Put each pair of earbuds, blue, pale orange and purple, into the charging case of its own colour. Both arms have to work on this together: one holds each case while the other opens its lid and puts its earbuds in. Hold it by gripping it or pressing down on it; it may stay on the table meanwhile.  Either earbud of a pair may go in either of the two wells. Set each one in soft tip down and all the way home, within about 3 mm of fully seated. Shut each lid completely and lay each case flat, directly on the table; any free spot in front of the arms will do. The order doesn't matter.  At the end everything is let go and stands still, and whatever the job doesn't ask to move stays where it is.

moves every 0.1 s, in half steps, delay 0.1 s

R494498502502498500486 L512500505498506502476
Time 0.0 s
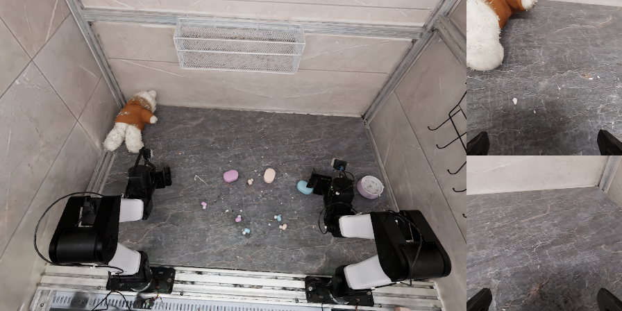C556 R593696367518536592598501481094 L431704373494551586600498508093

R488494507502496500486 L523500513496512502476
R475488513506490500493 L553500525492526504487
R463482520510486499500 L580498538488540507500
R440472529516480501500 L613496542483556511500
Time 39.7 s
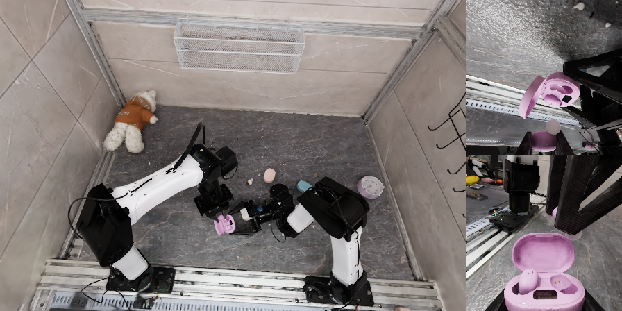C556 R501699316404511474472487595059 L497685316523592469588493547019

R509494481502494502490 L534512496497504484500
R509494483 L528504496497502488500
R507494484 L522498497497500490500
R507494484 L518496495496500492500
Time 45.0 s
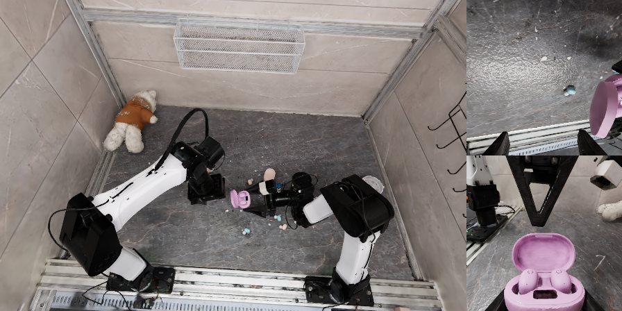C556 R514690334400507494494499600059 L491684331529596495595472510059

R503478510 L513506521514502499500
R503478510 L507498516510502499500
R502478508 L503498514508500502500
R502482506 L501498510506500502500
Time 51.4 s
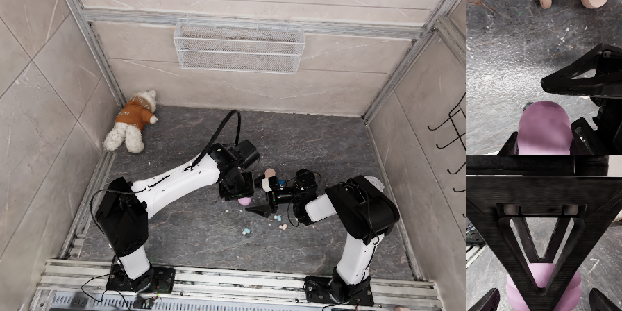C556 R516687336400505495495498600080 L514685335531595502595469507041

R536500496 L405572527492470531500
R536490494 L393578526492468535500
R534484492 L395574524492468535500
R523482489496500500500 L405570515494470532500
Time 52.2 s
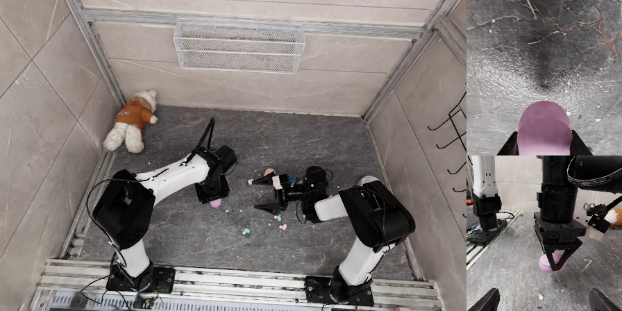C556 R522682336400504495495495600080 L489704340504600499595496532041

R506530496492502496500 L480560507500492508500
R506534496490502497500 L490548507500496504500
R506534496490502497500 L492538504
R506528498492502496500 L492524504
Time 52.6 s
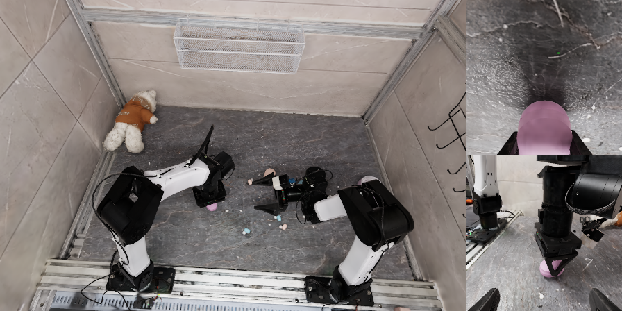C556 R522684336400504495495495600080 L486712340501600499594500535041

R506522498494502496500 L492516504
R506520498494502498500 L490512503
R506520498492502498500 L490512501
R506520498492502498500 L488512499498496504500
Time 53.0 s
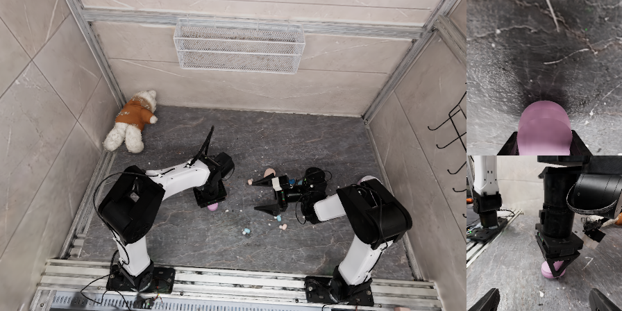C556 R522685336400505495495495600080 L486713341502600500594498535041

R504516498492502496500 L488512497498496506500
R502508498 L490510497
R500504500 L492508496
L492508496
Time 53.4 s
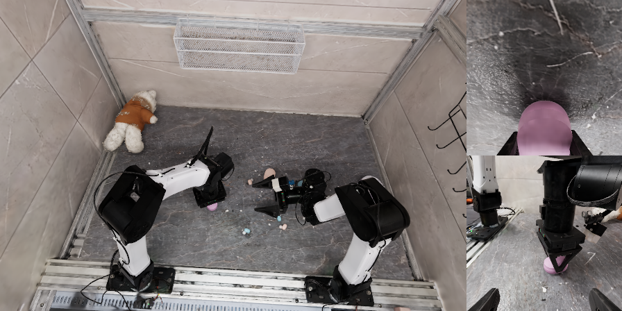C556 R523687335400506495495499600080 L486713341501600500593499536041

L492508496
L494508496
L494508496
R500496500 L494508496
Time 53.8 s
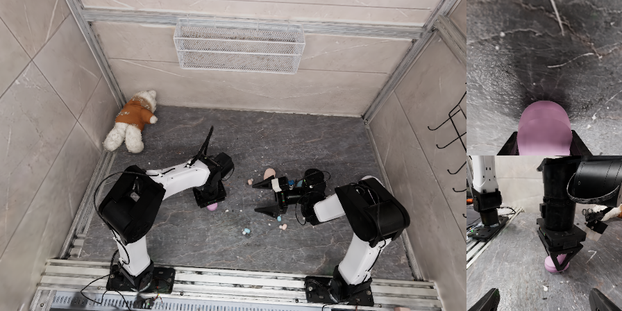C556 R523687335400506495495500600080 L486713341501600500593499536041

R500496500 L494508496
R500494500 L494508496
R500494500 L494508496
R500496500 L494508496
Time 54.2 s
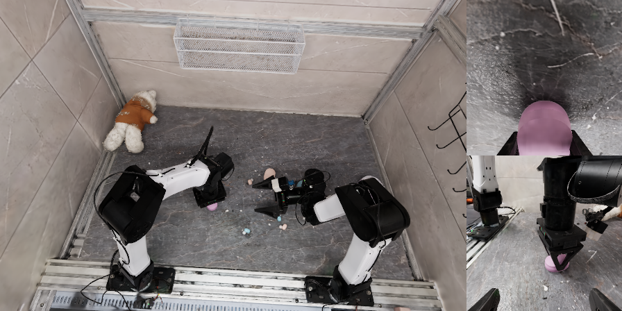C556 R523687335400506495495499600080 L486713341501600500593499537041

L494506496
L494508496
L494508496
L494508496498500502517
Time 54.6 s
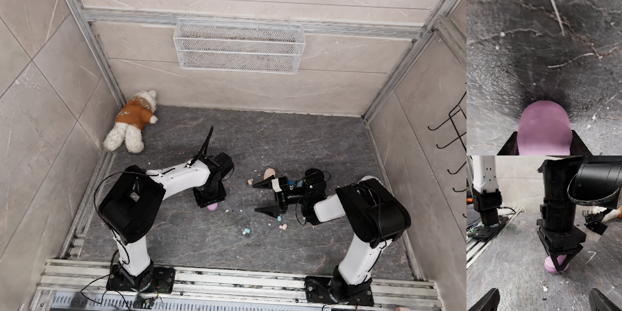C556 R523687335400506495495499600080 L486713341501600500593499537041

L494506496498500502517
L496504496498500502511
L504492504
L506488506
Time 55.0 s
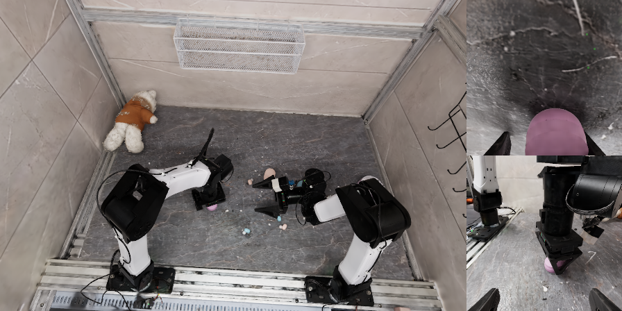C556 R523687335400506495495499600080 L484716340498600498593503537056

L508488504
R501500510498502500490 L508476506
R501500518498506498490 L508464506
R506500540496514494495 L511438509502502494500
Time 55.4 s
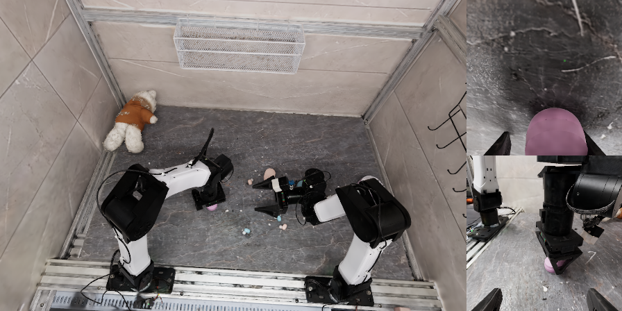C556 R523687335400506496496499600073 L484715340498600498593503537056

R507502560493522490500 L512414507502502494500
R517500585491532484500 L538418530509510477523
R522502601489540479500 L563434551514518465523
R536510606486544471500 L586468571517526453512
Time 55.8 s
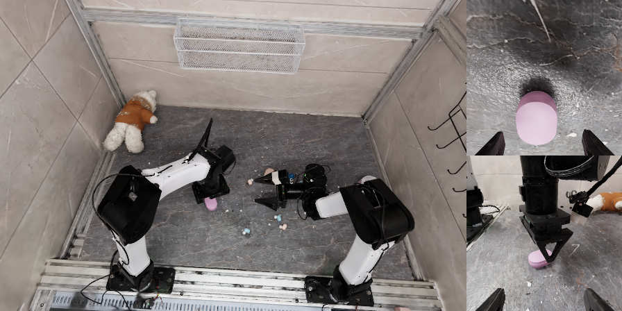C556 R525687344401511507507501600070 L488706344503600502593497536073

R544520606482546465500 L605490590525534445500
R559532593478546459500 L618502604533540438500
R567542582475546453500 L622504611538544436500
R580546564473542449500 L625492617546548435500
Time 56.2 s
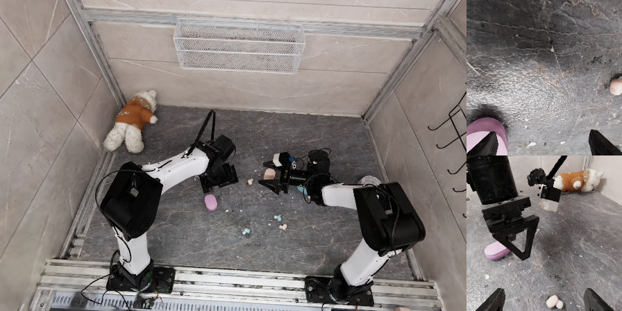C556 R532688361408526529531504595070 L499705356525596510593473524079

R587546551471538446500 L625482621556550433500
R598544531469534442500 L621468621566554432500
R603542514467528440500 L615458620574558432500
R606538490464522438500 L604448610585562435500
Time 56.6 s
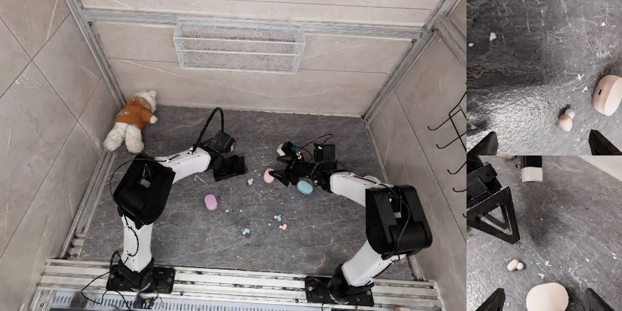C556 R545693370426552542551504586070 L512708372552583520585447498079

R607536474462518438500 L594442601593564437500
R608530454461512440500 L581436586603566440500
R607524442461508442500 L568430572613566442500
R598516434461502448500 L549432549621566445500
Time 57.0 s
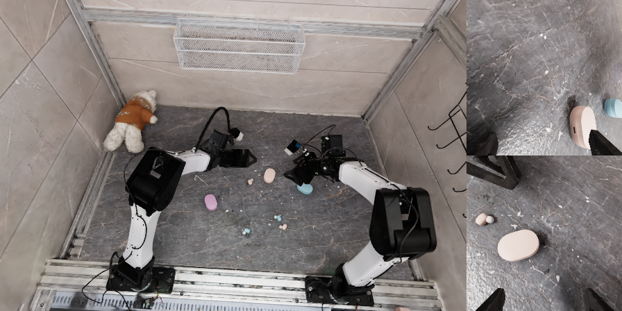C556 R561698369449577538561500579070 L522707386577557529564435458079

R588510431463498452500 L536434528627564449500
R567516438470496464500 L520440505620558457500
R551522449474494471500 L511444487610550464500
R530524464483496483500 L507446478591540473500
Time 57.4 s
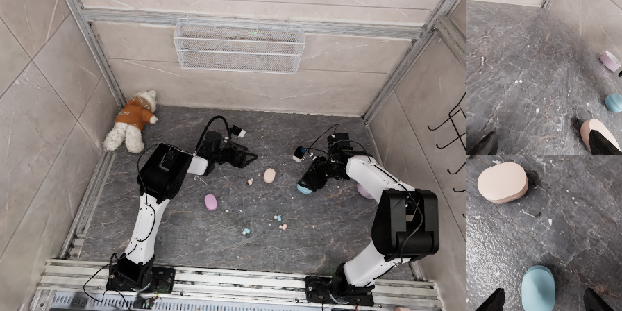C556 R573701363467591527562499578070 L525706393591529529540450423079

R515524477489496491500 L505452474575532478500
R505518486492498496500 L505460476555524485500
R501516486492498498500 L505472480537518490500
R499512490494498500500 L505482482526514493500
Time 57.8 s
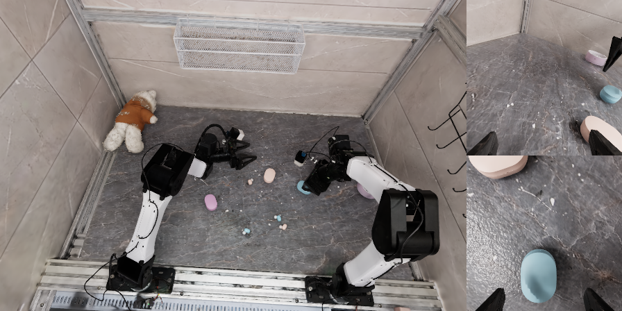C556 R576703359474594522561498579070 L525702392597512523525475407079

R499512490494498500500 L503488484520510495500
R499512490494498500500 L503490486518510495500
R497512490494498500500 L503494488516508495500
R500510492494500502500 L501496488512508497500
